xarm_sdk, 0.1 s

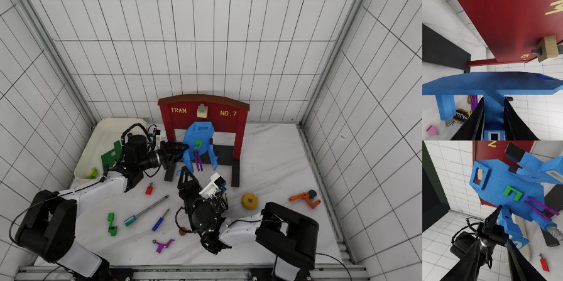R 280 18 238, 95 28 15, 20 -16 -97, 41. L 388 33 224, 49 -85 -20, -4 -25 97, 28. Camera -120 -62 880, 64 0 -76, 0 -100 0
right.set_servo_cartesian([279.9, 17.9, 238.2, -81.3, -12.1, -75.6])
right.set_gripper_position(382)
left.set_servo_cartesian([388.4, 32.6, 224.4, 101.8, -8.9, 28.3])
left.set_gripper_position(256)

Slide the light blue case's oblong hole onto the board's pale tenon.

right.set_servo_cartesian([281.7, 15.8, 207.7, -83.4, -3.5, -81.1])
right.set_gripper_position(384)
left.set_servo_cartesian([375.6, 35.1, 246.7, 94.8, -6.9, 23.6])
left.set_gripper_position(0)
